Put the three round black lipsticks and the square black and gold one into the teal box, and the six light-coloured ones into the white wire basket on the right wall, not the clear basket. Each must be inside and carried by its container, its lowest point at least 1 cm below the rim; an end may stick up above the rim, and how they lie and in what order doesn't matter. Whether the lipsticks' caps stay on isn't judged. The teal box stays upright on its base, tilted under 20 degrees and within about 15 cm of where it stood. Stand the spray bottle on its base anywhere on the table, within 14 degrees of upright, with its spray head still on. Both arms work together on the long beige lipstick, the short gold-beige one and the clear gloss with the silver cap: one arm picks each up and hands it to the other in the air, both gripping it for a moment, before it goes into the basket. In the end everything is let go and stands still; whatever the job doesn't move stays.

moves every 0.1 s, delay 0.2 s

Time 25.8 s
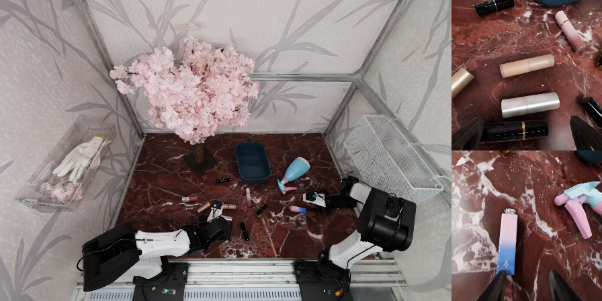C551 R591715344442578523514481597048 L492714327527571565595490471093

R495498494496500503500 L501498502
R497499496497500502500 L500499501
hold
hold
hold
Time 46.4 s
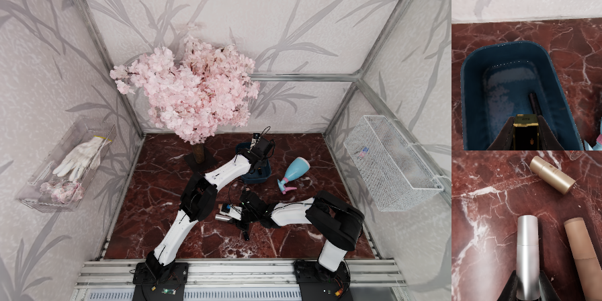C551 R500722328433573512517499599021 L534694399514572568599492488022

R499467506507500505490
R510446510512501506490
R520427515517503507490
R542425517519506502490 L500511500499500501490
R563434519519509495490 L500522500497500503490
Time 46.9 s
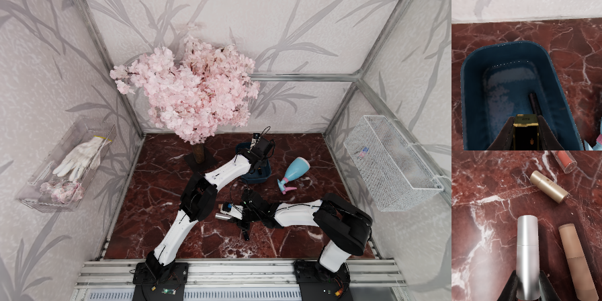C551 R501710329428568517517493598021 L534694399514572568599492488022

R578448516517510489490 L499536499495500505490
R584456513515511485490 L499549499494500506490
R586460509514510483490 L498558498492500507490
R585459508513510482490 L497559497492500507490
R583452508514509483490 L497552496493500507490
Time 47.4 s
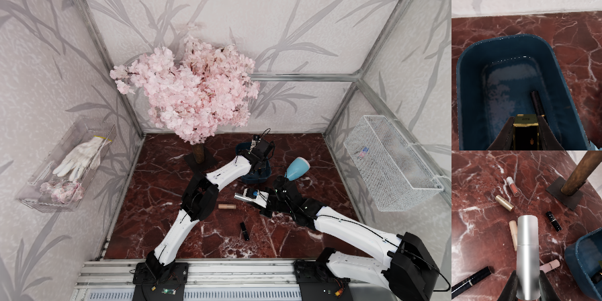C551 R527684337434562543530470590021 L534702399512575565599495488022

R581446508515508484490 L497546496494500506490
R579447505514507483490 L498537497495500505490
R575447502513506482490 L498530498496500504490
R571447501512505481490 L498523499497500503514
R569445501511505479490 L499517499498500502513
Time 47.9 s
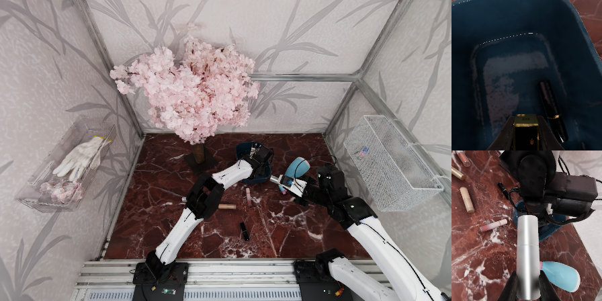C551 R561663345456561566541448575021 L533714398507579561599500488022

R567444502510506477490 L500510500499500501511
R565445504509506475490 L501505500500500500500
R564445506508508473490 L501489501502500498500
R564444507507511471490 L502474502504500496500
R567444510507512469490 L500453500506503495500
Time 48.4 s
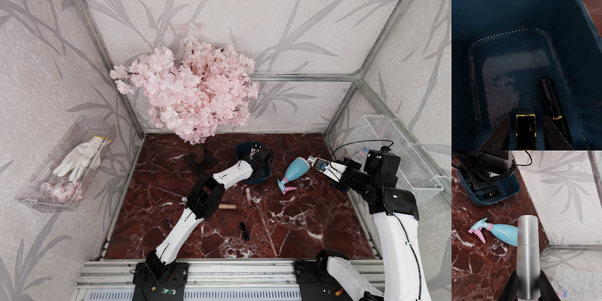C551 R591640352484558580536428559021 L533714398507579561599500488034

R572445512507514469490 L500432498508506493500
R574453514506514471490 L494430487506515497500
R571457516506512474490 L488438477503523501500
R568460518507509476490 L476462466499535509506
R567458520509506477490 L467483461496544515506
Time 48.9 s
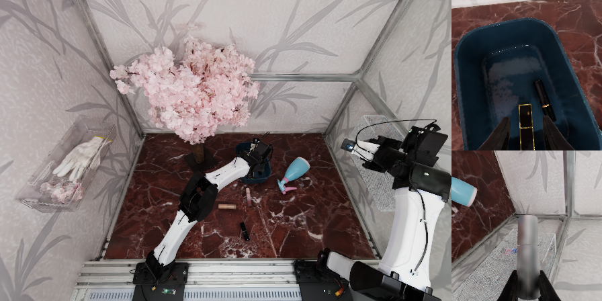C551 R618623360515551585520415548021 L531695393517576563598497478034

R565460522510503479490 L462502467496551517506
R562461525510501481490 L462510473496556517500
R550474522504498485490 L463523486498559514500
R540486519498497488490 L464533494499561510500
R525503510491497492490 L470544497498556507500
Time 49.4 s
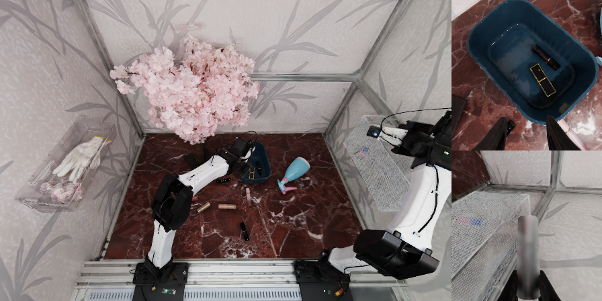C551 R645616371530543585508410542021 L515693384531583545572511431042

R514517503484498496490 L477552497496550504500
R506529496479499499490 L491555491493537503500
R504535493476501500490 L498553486491526503500
R502540490474502501490 L504531487493516500500
R501542489473502502490 L505514492496510498500
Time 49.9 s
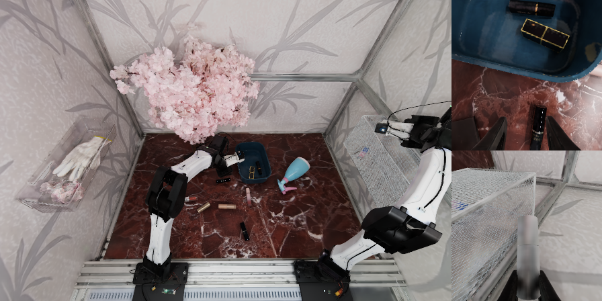C551 R654623377529555579504417556021 L503710385540588523530511405042

R502543488472502502490 L505508494497507498500
R503543486472502502490 L504508495496505498500
R501539486473502502490 L503508495496504499500
R500536485475502501490 L503508495496503499500
R499522484482501500490 L502507496496502499500
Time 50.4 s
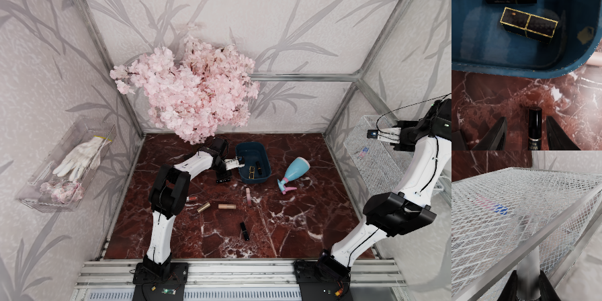C551 R655640378526577558507438578021 L504712383543588520523511403042

R498511482488501500490 L502504498
R499501484493501499490
R500496487496500498490
R500497489496500498490
R501497490496500498490
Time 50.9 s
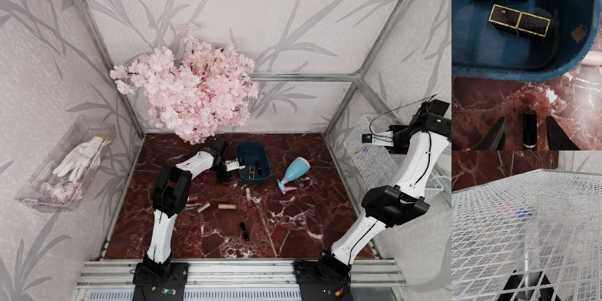C551 R654646376525584548509449585021 L505713382544589516521507402042

R501497492497500498490
R501500494
R500504496
R500503499
hold
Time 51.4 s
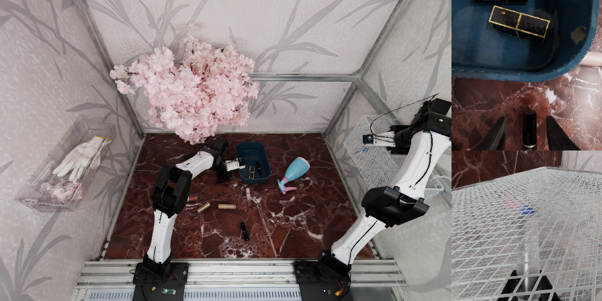C551 R654645374526585546508451587021 L505713382544589515521507402042

hold
R500498500
R500498500
R499498500
R499498500
R499498500
R500496500
R500496500
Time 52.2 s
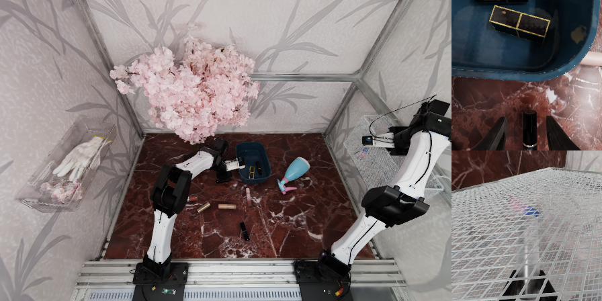C551 R654646374525586544508453588021 L505713382544589516521507402042

R500495500
R499495500
R499496500
R499496500
R499496500501500500514 L499508499499500501500
R499497499501500500512 L498516498497500502500
R499497500501500500511 L498522496496500502500
L497525496495500503500
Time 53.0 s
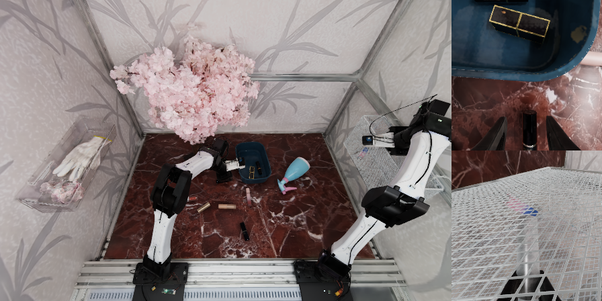C551 R654646374526585545508452587032 L505714382544589515521506402042

R498486500508500499500 L497521496496500502500
R498472500516499498500 L498517497497500502500
R496455499525499496500 L498512498498500501460
R498442502532499494500 L499509498498500501460
R499438506535499494500 L499506499499500501481
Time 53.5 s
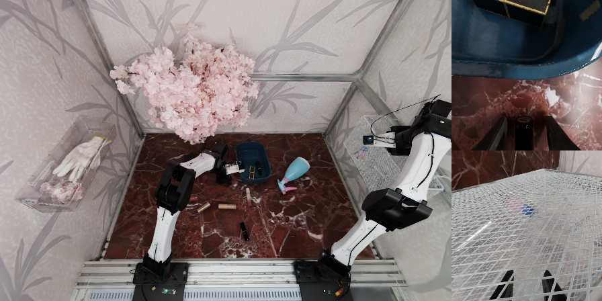C551 R653640372527580553506443582032 L504722381541591510521501402020

R500439511536498495500 L499506499499500501482
R496444510534498496500 L499506498499500501482
R492447508533498497500 L499506498499500501482
R475460499526499500500 L503487495503501499490
R463471490519499503500 L507469492506502497490
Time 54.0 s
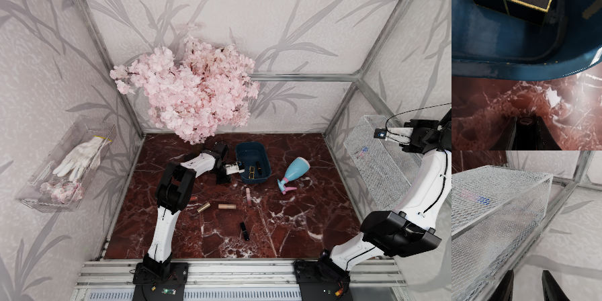C551 R649618370532551580500416554032 L504722381541591510521501402019

R446493483510501509500 L515448483509502497490
R434511480504502514500 L521428476512502496490
R431531480499505520500 L535421479515499497490
R436543480496509523500 L543428482514495498490
R441554484495513527500 L553448504513488500490
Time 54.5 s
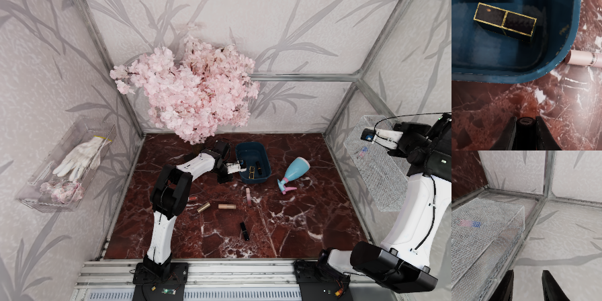C551 R624613362524540588505409540032 L509706377544588518519510402019

R444560487495516530500 L559460527514483500490
R448564492496519532500 L558471545515481499490
R451564495497522533500 L550487550513481500490
R453563498499524534500 L533500540508483501490
R453559502501525534500 L522502531506486502490
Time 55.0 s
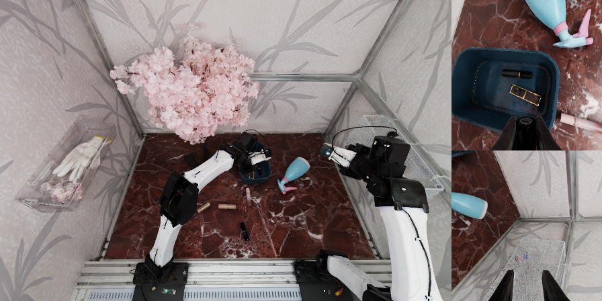C551 R593636355511554583536420548032 L536689385545580540530528409019

R452556504503526535500 L508499516503490502490
R450553506505526536500 L502495507503494501490
R447552507506526536505 L499494501502496500490
R445553509506525537505 L500495500
R442554510505525537500 L501495499
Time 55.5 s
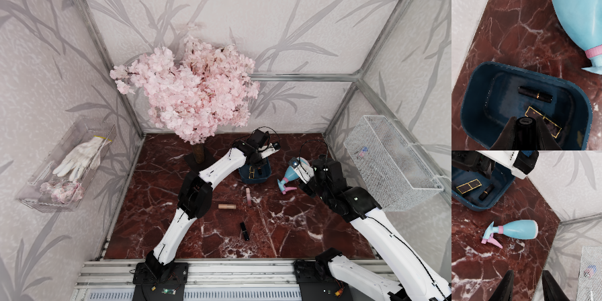C551 R569662351502563578570443544034 L541691394539579547540532414019

R441554510505525538500 L501495499
R438551509506524539500 L501495499
R437551509507523540500 L501494499
R439551509507522538500 L502493499
R441550509506522537500 L503491500
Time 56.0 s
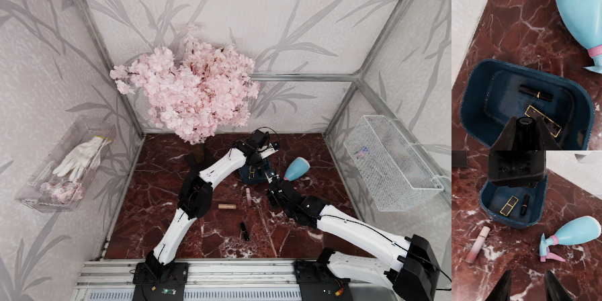C551 R544687350493564576592475529037 L540692394537580547541532414019

R452546508506520531500 L502490501
R462543507505518525500 L501489501
R480535506504514516500 L501490501
R492530504503511509500 L500492500
R499517504503509505500 L500497500
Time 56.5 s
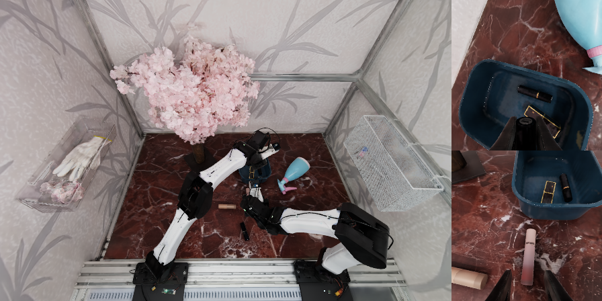C551 R525709349488563577599503513037 L541691394538579548541532415019

R503510503503507503500
R505507503503505501500 L500503500
R506506502503504499500 L500503500
R507507502502504498500 L500503500
R508509501502504497500 L499503500
